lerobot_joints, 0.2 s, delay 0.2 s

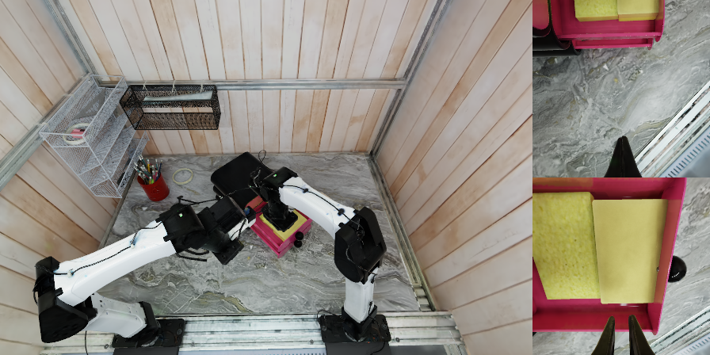R joints 40 107 95 -78 6 87, 281 -95 141, 5 -7 -100, -74 -67 1, 15. L joints -57 81 78 -66 -3 -8, 180 47 208, 24 -27 -93, -74 -67 0, 0. Camera -123 -49 880, 64 0 -77, -2 -100 -1
{"right_j1.pos": 39.9, "right_j2.pos": 107.5, "right_j3.pos": 94.7, "right_j4.pos": -77.7, "right_j5.pos": 5.7, "right_j6.pos": 87.5, "right_grip.pos": 16, "left_j1.pos": -57.2, "left_j2.pos": 81.0, "left_j3.pos": 77.7, "left_j4.pos": -65.7, "left_j5.pos": -3.3, "left_j6.pos": -8.3, "left_grip.pos": 0}

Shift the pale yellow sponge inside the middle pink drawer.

{"right_j1.pos": 42.0, "right_j2.pos": 107.2, "right_j3.pos": 85.5, "right_j4.pos": -68.5, "right_j5.pos": 2.7, "right_j6.pos": 90.2, "right_grip.pos": 8, "left_j1.pos": -57.2, "left_j2.pos": 81.0, "left_j3.pos": 77.7, "left_j4.pos": -65.7, "left_j5.pos": -3.3, "left_j6.pos": -8.3, "left_grip.pos": 0}
